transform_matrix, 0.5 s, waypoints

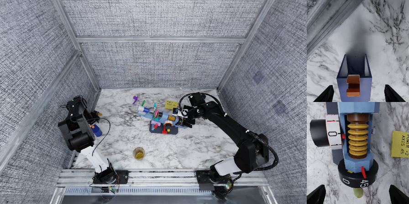R 310 -137 165, 29 36 -89, 95 -18 24, 88. L 302 474 85, 0 -1 -100, 76 -65 1, 71. Camera -132 55 878, 63 0 -78, 0 -100 0
right matrix: 0.075 0.954 0.291 0.310 0.917 -0.180 0.356 -0.137 0.392 0.240 -0.888 0.165; gripper: 0.088
left matrix: 0.654 0.757 0.003 0.302 0.757 -0.654 -0.006 0.474 -0.002 0.006 -1.000 0.085; gripper: 0.071

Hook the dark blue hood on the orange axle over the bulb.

right matrix: 0.079 0.953 0.293 0.310 0.916 -0.185 0.357 -0.137 0.394 0.240 -0.887 0.165; gripper: 0.089
left matrix: 0.650 0.760 0.003 0.299 0.760 -0.650 -0.007 0.477 -0.003 0.007 -1.000 0.063; gripper: 0.072
